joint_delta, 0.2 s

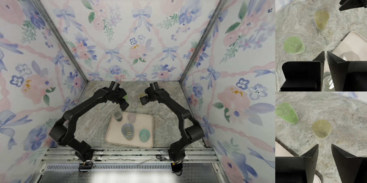R joints 20 98 75 -33 -7 -5, 404 -136 135, 48 30 -82, 46 -88 -5, 28. L joints -29 97 81 -43 15 19, 349 59 168, 30 -47 -83, -80 -60 5, 4. Camera -49 -45 795, 63 0 -78, 0 -100 0

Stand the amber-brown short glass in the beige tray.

R483551550504508513501 L449496536427551605496
